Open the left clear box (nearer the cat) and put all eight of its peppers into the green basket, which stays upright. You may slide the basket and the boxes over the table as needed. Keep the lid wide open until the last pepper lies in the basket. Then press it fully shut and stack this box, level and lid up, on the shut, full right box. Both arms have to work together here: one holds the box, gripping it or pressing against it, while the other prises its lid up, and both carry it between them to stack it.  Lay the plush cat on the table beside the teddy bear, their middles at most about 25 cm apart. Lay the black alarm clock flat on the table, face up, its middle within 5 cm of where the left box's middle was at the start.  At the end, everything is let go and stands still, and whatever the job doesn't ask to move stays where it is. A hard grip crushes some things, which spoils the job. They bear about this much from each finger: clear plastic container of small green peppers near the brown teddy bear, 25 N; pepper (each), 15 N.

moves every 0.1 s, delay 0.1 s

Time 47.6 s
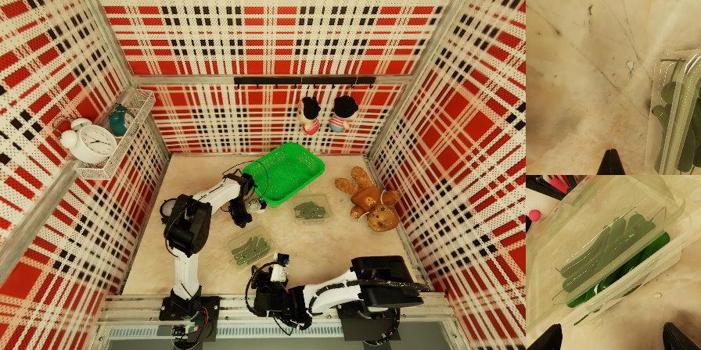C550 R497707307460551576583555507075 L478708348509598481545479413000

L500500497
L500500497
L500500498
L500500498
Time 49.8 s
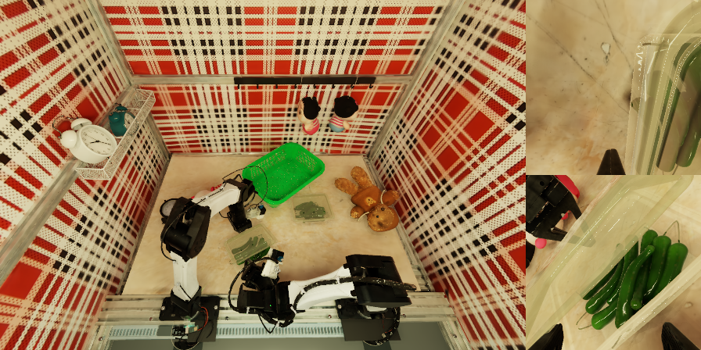C550 R491700311471550582580559492073 L478709341508597478548477416000

R510505499500501496500 L504496503503500499500
R507504499500500497500 L503498502
R505503499
R505503499
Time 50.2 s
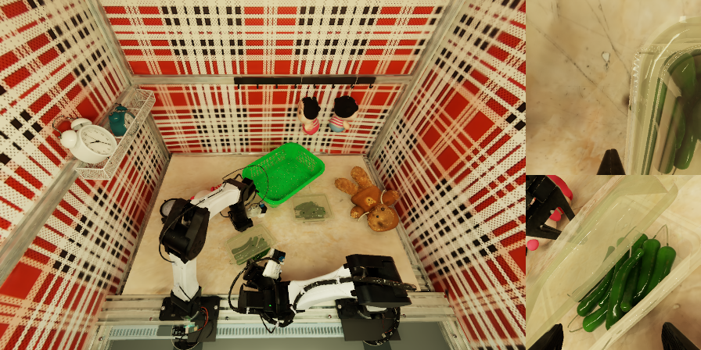C550 R493701311474551582582557491073 L479708342509598481548479415000

R504502499
R503502499
R502501499
hold
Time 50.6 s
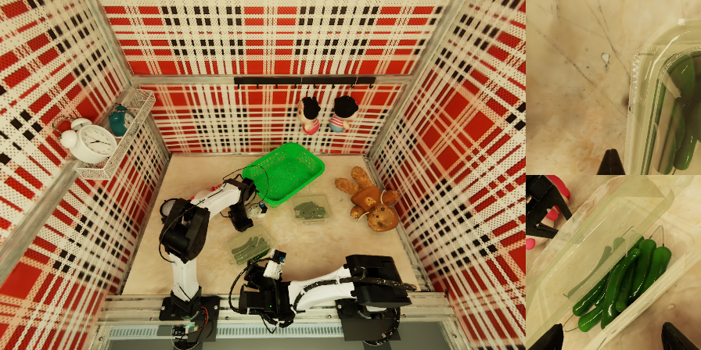C550 R494701311475552582583555491073 L479708342509598481548479415000

hold
hold
hold
hold
R498495501498497498500 L496497503501502498530
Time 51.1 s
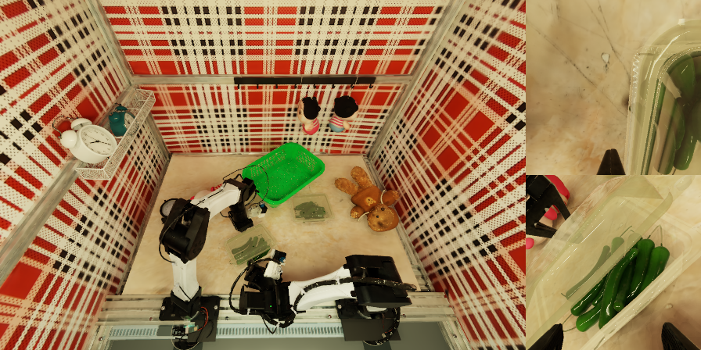C550 R494702311475552582583555491073 L479708342509598481548479415000

R495492502495493496500 L494495506502503496530
R491477513491491497491 L484486510506504491520
R486462522488490500491 L476477513510503486500
R481453536487490503483 L464467507516502481531
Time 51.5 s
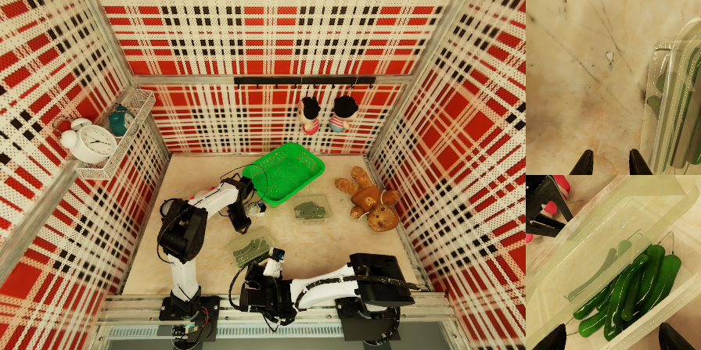C550 R494700312473555579586551493067 L477706344513598484546479414029

R475450541487489504487 L461461499520503477531
R473460546489489503489 L462459488523503475516
R474468548490490502495 L466458485525504473500
R478479539492492502500 L475462477526504474500
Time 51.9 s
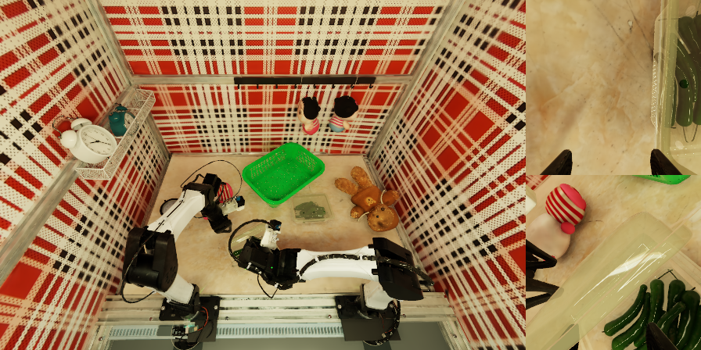C550 R490685328469561573583555489049 L461693342533594505547488413059

R481489529494493501500 L482464470526503475500
R493498508495494499500 L493472464523503479500
R502499494496494499500 L500477463521503482500
R509494487497495500500 L506487470514503487500
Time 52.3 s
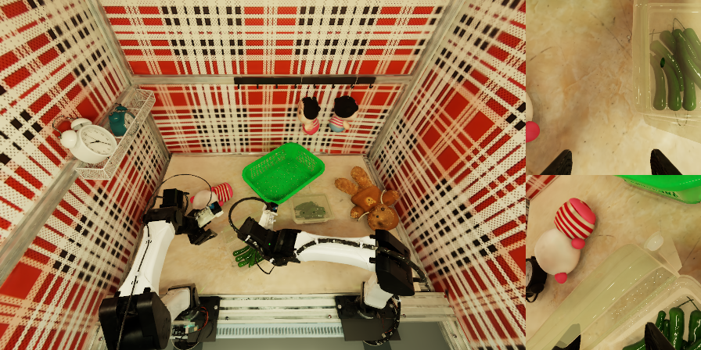C550 R488681338468564570583555488048 L452682332550581531550503413059

R514490484498495502500 L507493477508503490500
R508487487498495503500 L507498488503503492500
R501487492499496504500 L505501494500503494500
R495491496499496504500 L504503497499502495500
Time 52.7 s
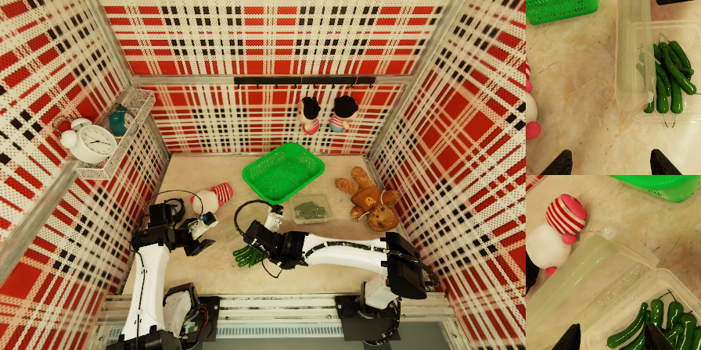C550 R493680334468565569584553489048 L453678326555573540550510414059

R494495496498496503500 L503502498499502496500
R494495496498497503500 L503503499499501496500
R494494496498497503500 L503503499499501496500
R494494497499497503500 L502503499499501497500
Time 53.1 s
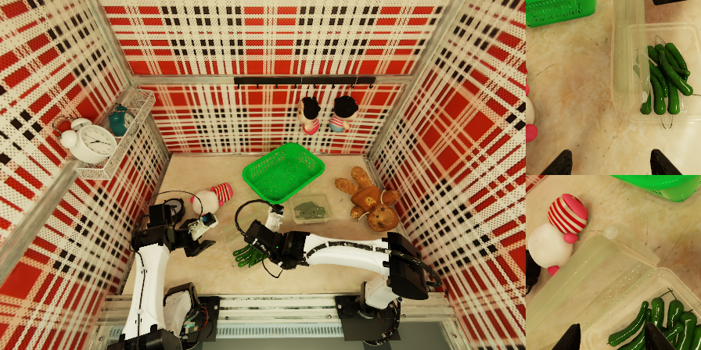C550 R493680334467566568584553489048 L453678325557572540549509413059

R495493498500498503500
R496493499500498503500
R497494500
R497496501
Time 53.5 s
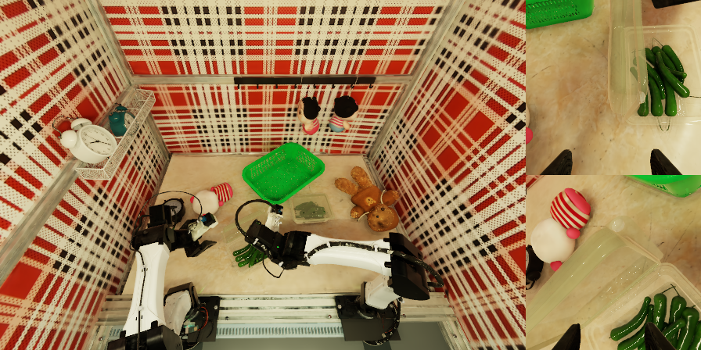C550 R492679333465566566584554490048 L454679325559571539548507413059

R498498502
R499499502
hold
hold
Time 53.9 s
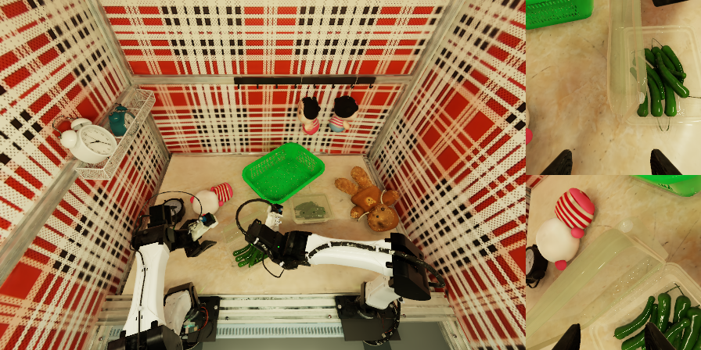C550 R491679333463565566583555491048 L454679325559571539548507413059

hold
hold
R499502498501494497495 L503502505499496501500
R497502494501486494495 L506504510498492502500
R500503491502478491494 L518505515500493502495
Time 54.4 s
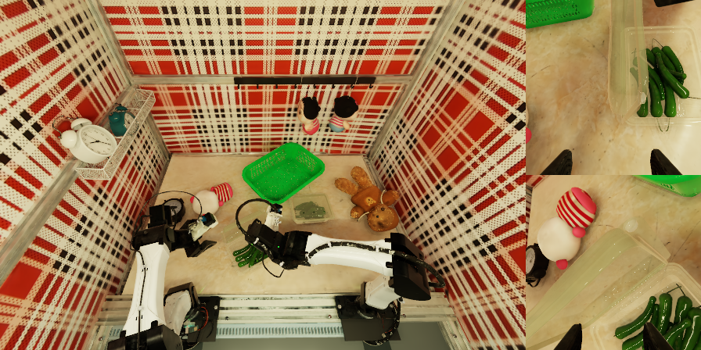C550 R490678333462565565583555494045 L454680325559571538549505413059

R504503488503472489494 L526504519503495503495
R509503488504468488495 L529501523504496503494
R509502489505466488500 L528499527505496502494
R508503488506464488500 L522498527505495502494
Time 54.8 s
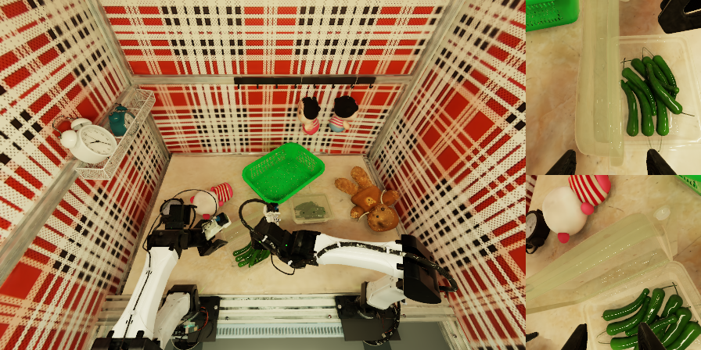C550 R492678330453568556587547517039 L465682326560572535546504411052

R507504487506463488500 L519499524505496501494
R508505486506462487500 L509498519505495501494
R509506485506462487500 L503496516505495501494
R511507484506462486500 L499495513505495501494
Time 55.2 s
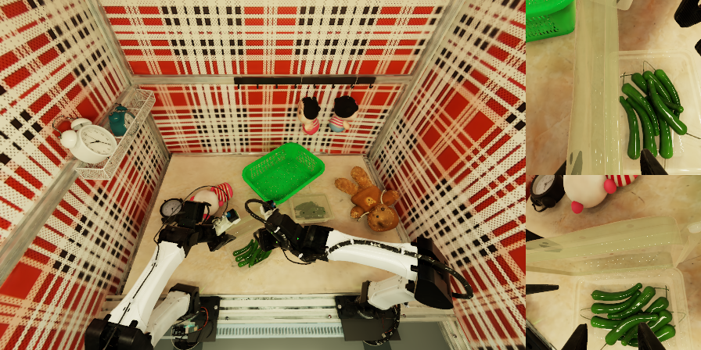C550 R495677328443570543580536548039 L471683330560572534546504411044

R513509483505462485500 L499495511505497501494
R513510483505462485500 L502494507504499500494
R512507484505462485500 L505494504503501499494
R507503486505462487500 L504494505498502496494
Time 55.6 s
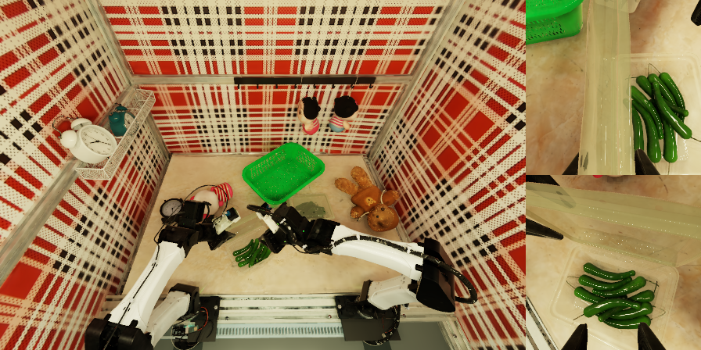C550 R499679325441576528563521575039 L471683331560572536547505412035

R504503488505462487500 L502495508493503493494
R502510490505463486500 L497494515486502489494
R502519491503463484500 L493493520482501487494
R501522493503463483500 L492494520480502485494
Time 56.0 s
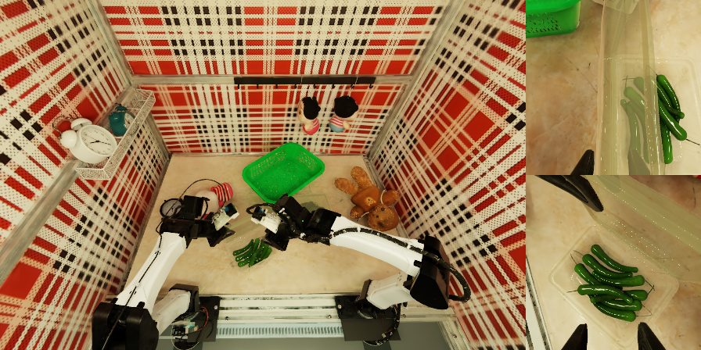C550 R499677324442580515535508593039 L470684335564572528548492413027

R500522495502463483500 L494495515478503484494
R497522495502463484500 L495496513478503483494
R497523495502464484500 L496498511477503482494
R497525496501464483500 L496501510476502483494
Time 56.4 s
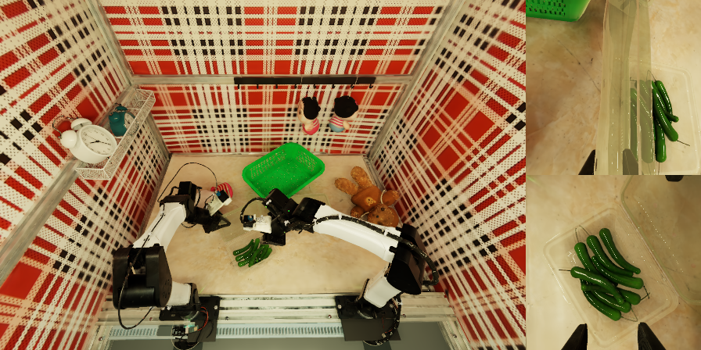C550 R497681325452588503502498600039 L466686343573568512547464419018

R497525496500465483500 L495503510475502483494
R496524495499467483500 L495503509479501486495
R497524494498470484500 L496503507482501488495
R501521492498477486500 L499498501489501492514
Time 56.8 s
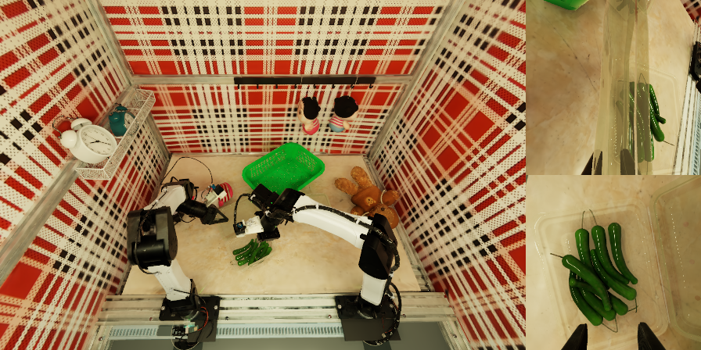C550 R492686328464593494470494595039 L463690348582558496540438432016

R503518490497483488500 L501495499494501495510
R507515488496489490500 L501492498498501496506
R507512490495494492500 L501491499499500497500
R507512490495497493500 L501492499499500497500
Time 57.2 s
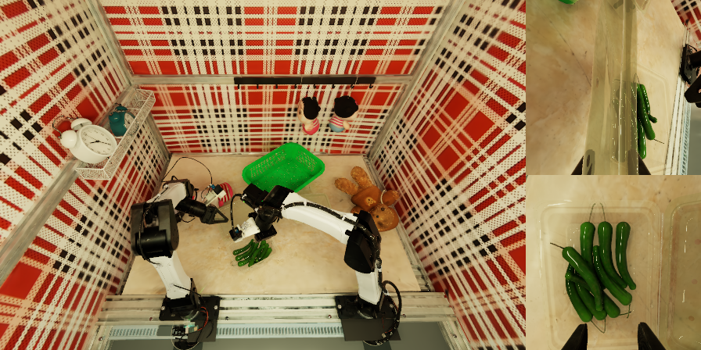C550 R491688328471595491455495589039 L463691348583555492538434435027

R506512491495498494500 L501492500498500497500
R505512492495499494500 L501493500498500497500
R505512492495499494500 L501496500
R504510493496500495500
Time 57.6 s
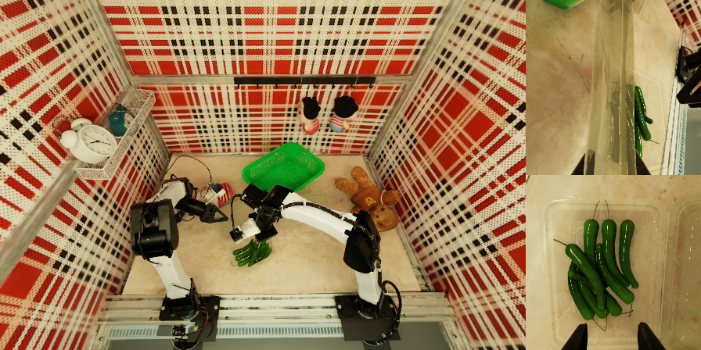C550 R492689328473596490453496588038 L463689349584553492536433436027

R503506494497500497500 L500501498
R501501496 L500501499
hold
hold
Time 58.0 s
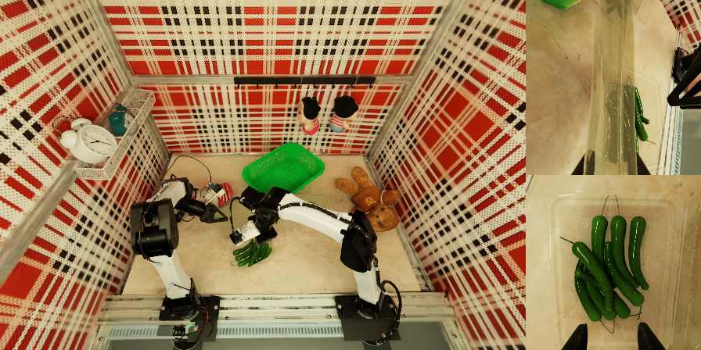C550 R492691326477596487452500588038 L463689348585552491536431437027

hold
hold
R495502504503504500495
R491504509507509499495
R478509508511511499495
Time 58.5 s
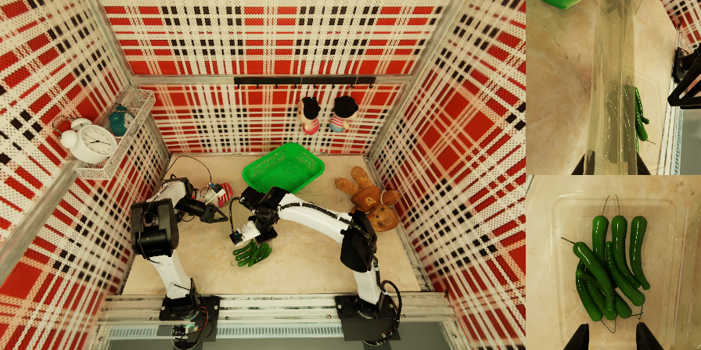C550 R492691326477597488454500589035 L463689348585552491535431437027

R467513507515513500495
R459515504515511502495
R457513504514510504495
R469517509511508505495
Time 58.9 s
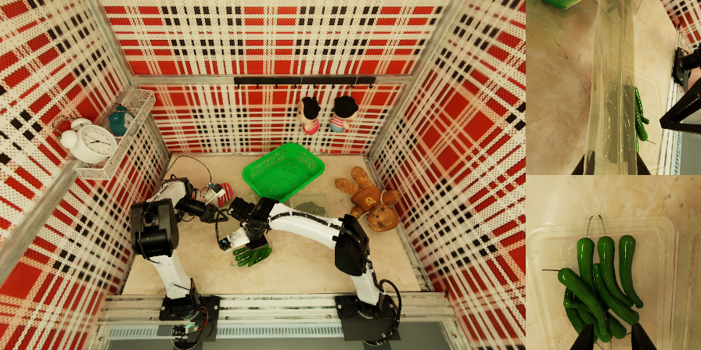C550 R483695323478598499460492591029 L463689348585552491535431437027

R481521513508507504495
R492527514506505503500
R497533512504504501500
R498536510503503500500
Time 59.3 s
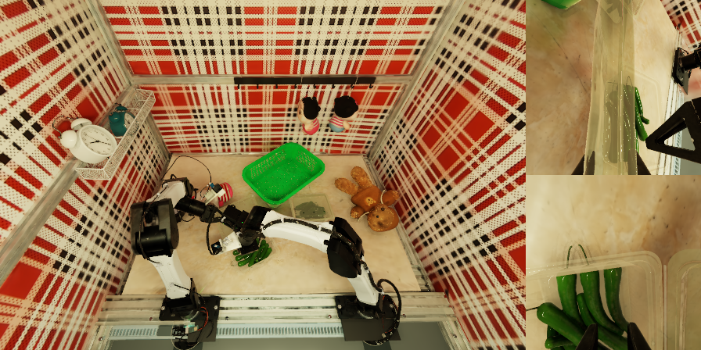C550 R477701324475597505464485592024 L463689348585552491535431437027

R497534509503502500500
R497529509503502501500
R498526508503502501500
R498522508503502501500
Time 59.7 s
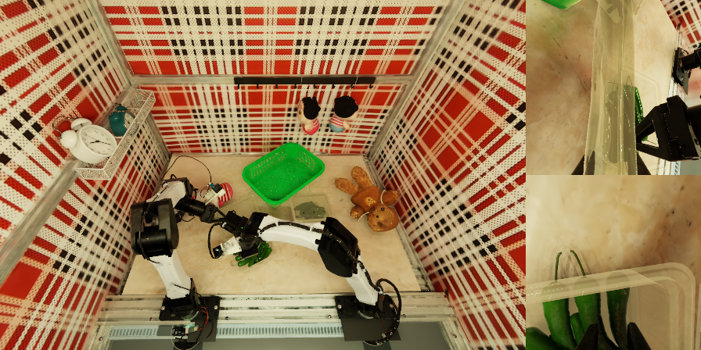C550 R477710324476597506464486592024 L463689348585552491535431437027

R499521508503502501500
R500520507
R502519506
R503518505501502499495
